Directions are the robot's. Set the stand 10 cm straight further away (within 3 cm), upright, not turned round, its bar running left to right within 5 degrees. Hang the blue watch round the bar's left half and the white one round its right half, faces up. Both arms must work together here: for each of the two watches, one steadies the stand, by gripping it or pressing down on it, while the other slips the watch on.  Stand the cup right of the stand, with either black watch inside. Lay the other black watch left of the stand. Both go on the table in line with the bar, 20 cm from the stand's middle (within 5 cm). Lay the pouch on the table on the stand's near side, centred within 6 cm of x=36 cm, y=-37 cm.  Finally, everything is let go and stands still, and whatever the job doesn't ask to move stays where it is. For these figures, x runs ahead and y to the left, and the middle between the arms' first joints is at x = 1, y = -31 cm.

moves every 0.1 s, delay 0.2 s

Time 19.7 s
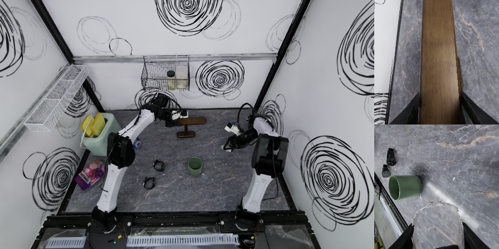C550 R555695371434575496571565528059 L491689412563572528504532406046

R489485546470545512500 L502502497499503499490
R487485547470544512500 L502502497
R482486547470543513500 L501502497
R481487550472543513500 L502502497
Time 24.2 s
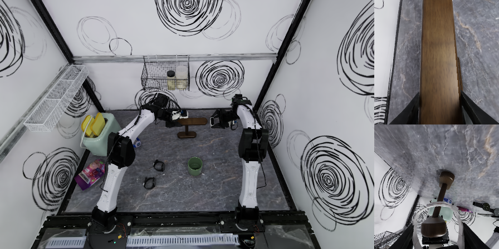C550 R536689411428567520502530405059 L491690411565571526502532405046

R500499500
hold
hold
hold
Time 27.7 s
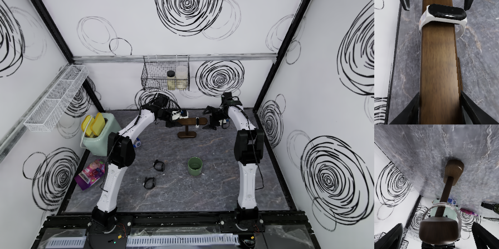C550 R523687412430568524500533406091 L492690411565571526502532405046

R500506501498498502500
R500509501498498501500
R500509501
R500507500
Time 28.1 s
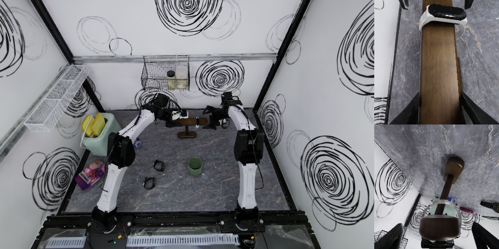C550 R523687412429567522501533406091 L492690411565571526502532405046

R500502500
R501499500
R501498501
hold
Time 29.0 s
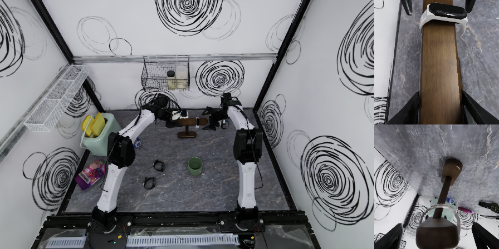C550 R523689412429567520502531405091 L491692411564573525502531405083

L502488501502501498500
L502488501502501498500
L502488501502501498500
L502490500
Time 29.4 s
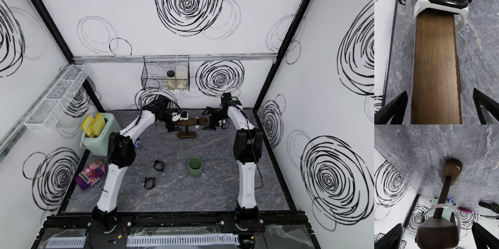C550 R523689412429567520502531405091 L491692411564573525503531405087

L497483495
L491474491
L477458485500499499500
L465441481500496498500
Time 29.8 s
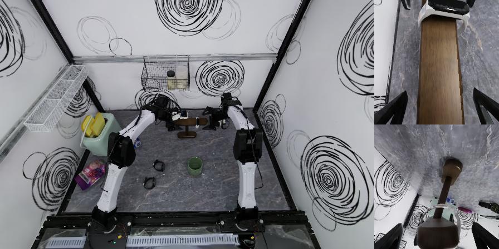C550 R523689412429567520502531405091 L491691411564573525503531405087

L442437478499489497500
L424446477497482497500
L414480477493474497500
L416508480491470496500
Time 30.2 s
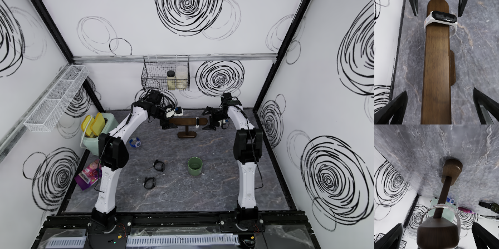C550 R523689412429567520502531405091 L477677405562573529511529405087

L422530483491467496505
L425537489493465496505
L425535494495462495500
L424531497497459495500
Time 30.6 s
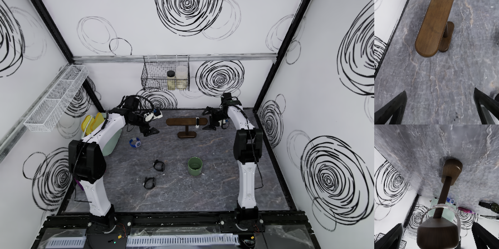C550 R523689412429567520502531405091 L453683396555576535537515408090

L423528499498456494500
L423528498497453494500
L437521501499460495500
L451513503500467496500
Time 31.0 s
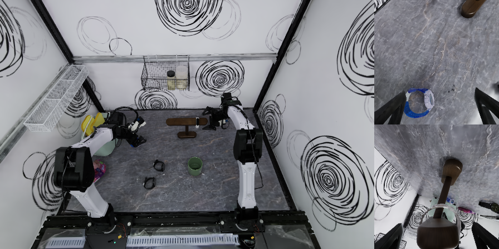C550 R523689412429567520502531405091 L429699390542579546571503430091

L471501506503480498500
L484494506504488500500
L492492504504494501500
L494493501503496502500
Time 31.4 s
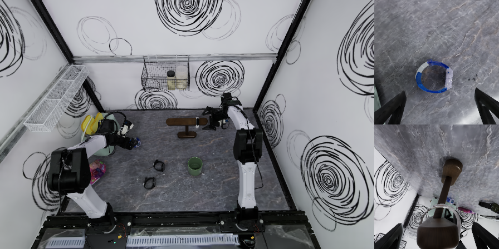C550 R523689412429567520502531405091 L415706389530579553589497455091

L494494500503497502500
L494494499503497502500
L495495500503498502500
L497497500
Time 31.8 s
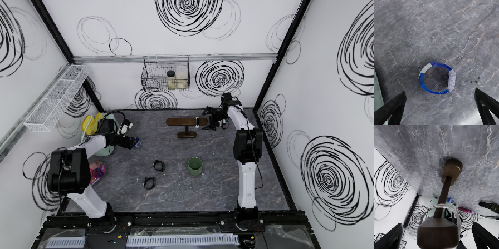C550 R523689412429567520502531405091 L414705390528579555590497457091

hold
hold
hold
hold
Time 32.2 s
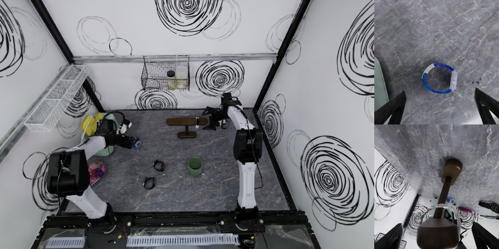C550 R523689412429567520502531405091 L413704390526578557591500459091

hold
L503509504500505500500
L505517508500511500500
L508529512499515499500
L510538515498517499500
L510536516500513499500
L511530516502509499500
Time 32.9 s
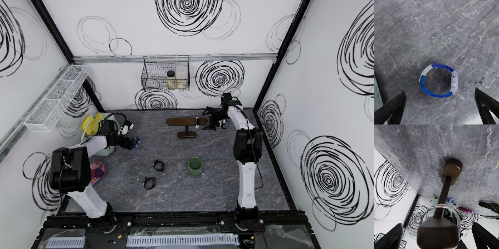C550 R523689412429567520502531405091 L414709391530579554588500452091

L510520515503506499500
L508516513503505498500
L507510510502504498500
L507507507501504498500
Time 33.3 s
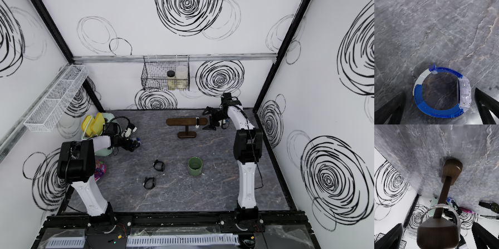C550 R523689412429567520502531405091 L415719395533579552585500447091

L507505505501504499500
L507505504500504499500
L507505503500503499500
L507506503499503498500
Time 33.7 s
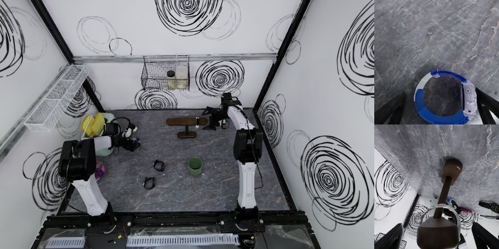C550 R523689412429567520502531405091 L415719396533578553585501447091

L505505502499503498500
L503503501
hold
hold
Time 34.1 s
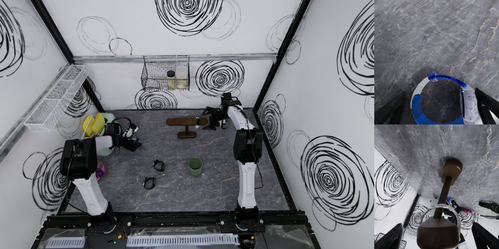C550 R523689412429567520502531405091 L417720397535578552583499445091

hold
hold
hold
hold
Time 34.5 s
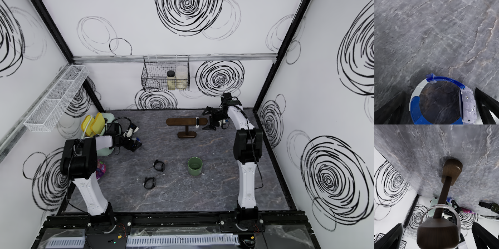C550 R523689412429567520502531405091 L417720397536577552583499444091

R500500500500500500460 L499501499499499500472
R499500500500500500460 L499501500499499500472
R499500500500500500467 L499500500500499500484
R500500500500500500487
R500500500500500500493
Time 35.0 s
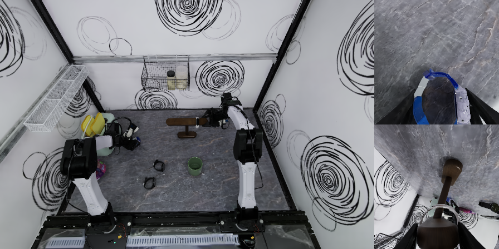C550 R523689412429567520502531405049 L417720397537577552583499444065

R500500500500500500493
R500500500500500500493
L500492500
L500484500
L510467500502494492500
L519450502505489484500
L532438504509484473500
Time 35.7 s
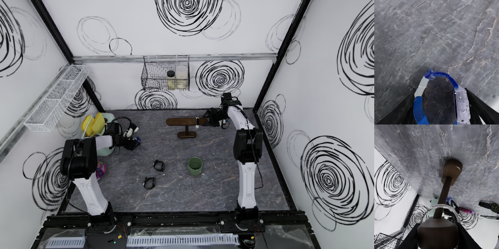C550 R523689412429567520502531405047 L417720396537578551583497445064

L541437504511481465500
L542445507509482458500
L539449512508483454500
L534451518507486452500
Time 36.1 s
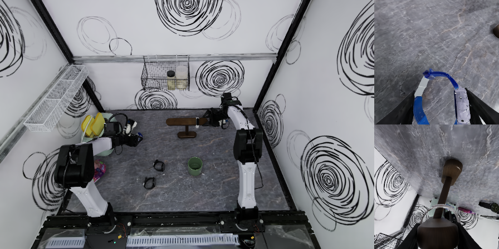C550 R523689412429567520502531405047 L425707396544566561589481458064

L531449519508489451500
L536451522507494450500
L541458523504498449500
L551463525501503450500
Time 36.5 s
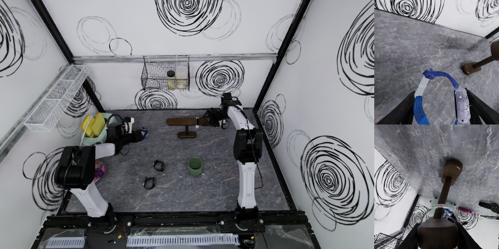C550 R523689412429567520502531405047 L436696401558537573575440472064

L557460526501507450500
L549455525504507458500
L538454519506506466500
L519460509506503478500
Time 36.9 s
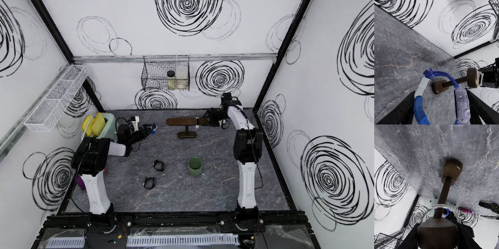C550 R523689412429567520502531405047 L450696408569516570544413476064

L508468504506501487500
L502477501506500493500
L501483501506500496500
L501486501506500498500
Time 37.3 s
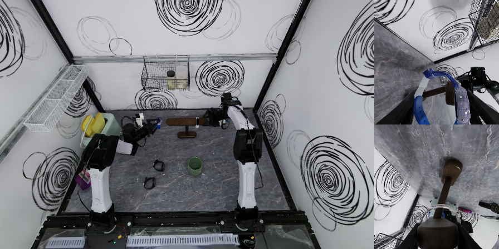C550 R523689412429567520502531405047 L457689412573499568523406474064

L501488501505500499500
L501491501504500499500
L501494500
L501497500
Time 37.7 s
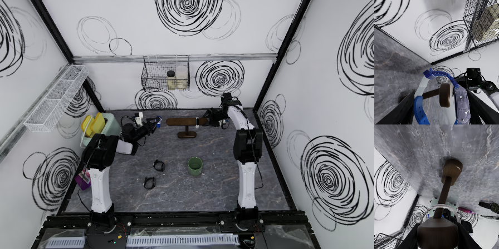C550 R523689412429567520502531405047 L457687412573496568521407472064

hold
hold
hold
hold
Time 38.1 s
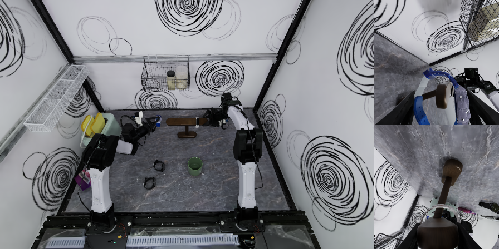C550 R523689412429567520502531405047 L458685412573494568521407469064

hold
L503502500
L506503500
L510504500
L512505500
L510504501
L506503502
L501501503
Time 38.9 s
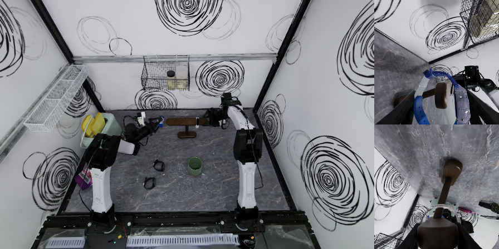C550 R523689412429567520502531405047 L462686411574494567520407470064

L498501503
L498501502
L498501502
L498501502
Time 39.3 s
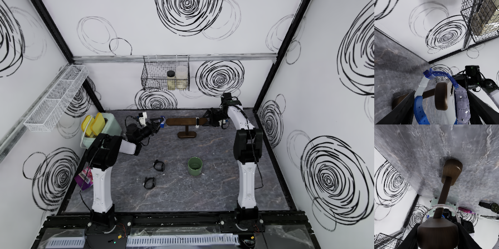C550 R523689412429567520502531405047 L463686412574494567520407470064

L498501501
hold
hold
hold
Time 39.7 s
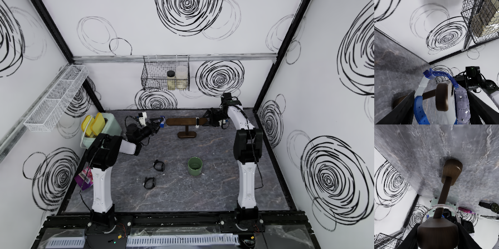C550 R523689412429567520502531405047 L463687412573494568520407470064

L504501500
L509501500
L516501500
L521501501
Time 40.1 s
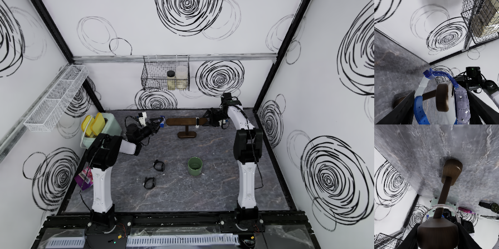C550 R523689412429567520502531405047 L463687412573494568521407470064

L523501501
L522502502
L524503502
L526504503
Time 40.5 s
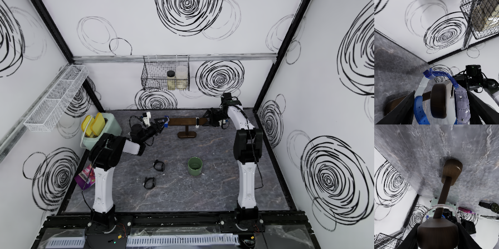C550 R523689412429567520502531405047 L471686412574493567520407468064

L526505503
L525506503
L518506504498498501500
L512506504498498501500
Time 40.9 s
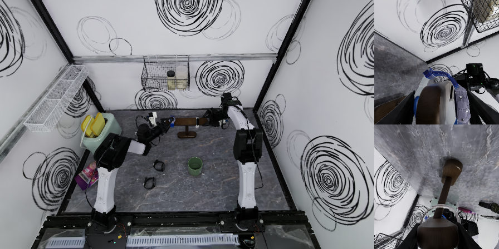C550 R523689412429567520502531405047 L480686412574493567520408467064

L505505504
L501505503
L500504502498500501528
L500504501498500501528
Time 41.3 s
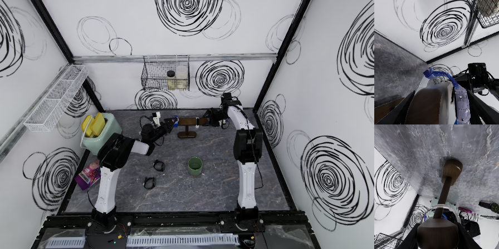C550 R523689412429567520502531405047 L483687413573493568521408468064

L501503501498500501516
L501504501
L500503501
L500503500
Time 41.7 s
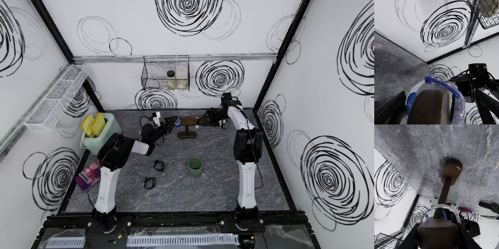C550 R523689412429567520502531405047 L483687413573494568521408468091

L494502500
L488501499
L479500499
L472500498
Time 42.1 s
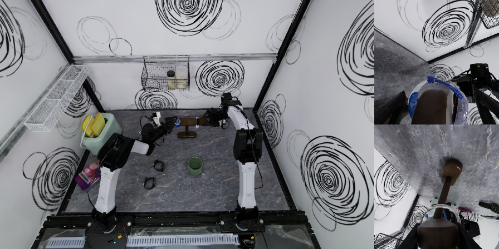C550 R523689412429567520502531405047 L483688413573495568522407469091

L472498497
L479493495
L490487493503503498500
L496484492504503498500
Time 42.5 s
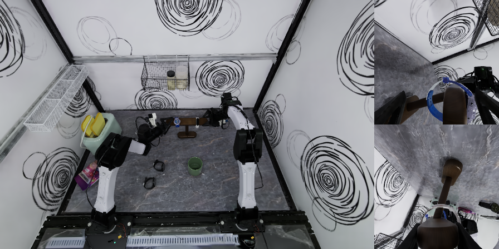C550 R523689412429567520502531405047 L475692415571498570524407473091

L499484492504503498500
L499484493503502498500
L499485493503502498500
L499485493503502498500
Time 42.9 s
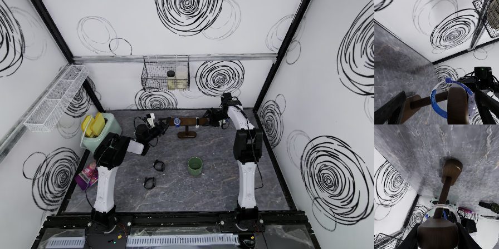C550 R523689412429567520502531405047 L473692414572498569524407473091

L500484495503502498500
L500486497503501498500
L500491498
L500498499
